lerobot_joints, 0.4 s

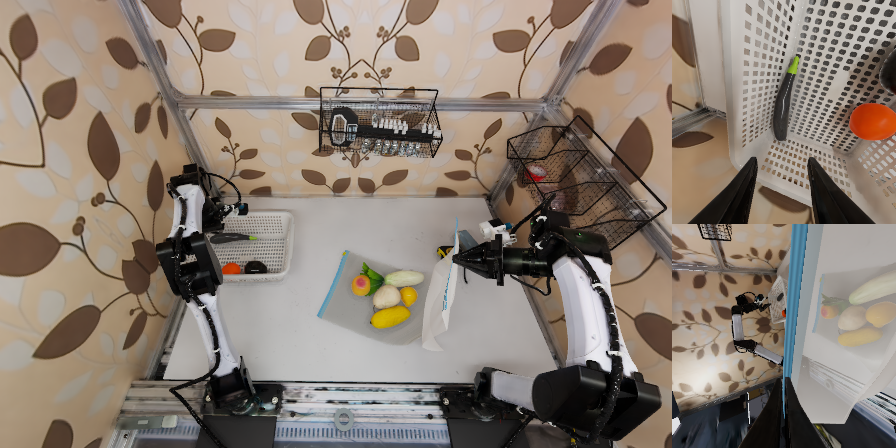R joints -15 73 79 -86 -65 12, 238 -210 323, 30 86 -41, -15 -38 -91, 3. L joints 19 131 127 -72 2 93, 478 460 139, 25 5 -97, -94 -24 -25, 51. Camera -123 62 889, 63 1 -78, 1 -100 0
{"right_j1.pos": -14.9, "right_j2.pos": 73.0, "right_j3.pos": 78.8, "right_j4.pos": -85.7, "right_j5.pos": -65.4, "right_j6.pos": 12.0, "right_grip.pos": 3, "left_j1.pos": 18.5, "left_j2.pos": 130.8, "left_j3.pos": 126.8, "left_j4.pos": -71.8, "left_j5.pos": 2.3, "left_j6.pos": 93.1, "left_grip.pos": 55}

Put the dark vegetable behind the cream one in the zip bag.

{"right_j1.pos": -14.9, "right_j2.pos": 73.0, "right_j3.pos": 78.8, "right_j4.pos": -85.7, "right_j5.pos": -65.4, "right_j6.pos": 12.0, "right_grip.pos": 0, "left_j1.pos": 18.7, "left_j2.pos": 134.7, "left_j3.pos": 127.9, "left_j4.pos": -70.2, "left_j5.pos": 4.3, "left_j6.pos": 96.2, "left_grip.pos": 54}
